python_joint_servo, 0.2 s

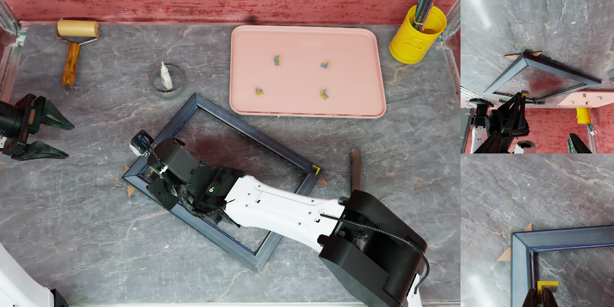R joints 57 119 81 -7 2 8, 299 152 75, 41 56 -72, 78 -63 -5, 2. L joints 21 116 100 -92 38 -62, 340 321 151, -1 -66 -75, 100 -1 -1, 54. Camera 15 13 836, 40 -1 -92, 0 -100 1
right.servo_j([0.998, 2.072, 1.405, -0.125, 0.028, 0.131])
right.gripper.move(0.002)
left.servo_j([0.368, 2.031, 1.748, -1.598, 0.664, -1.090])
left.gripper.move(0.054)

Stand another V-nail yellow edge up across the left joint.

right.servo_j([1.042, 2.197, 1.366, 0.359, 0.067, 0.071])
right.gripper.move(0.000)
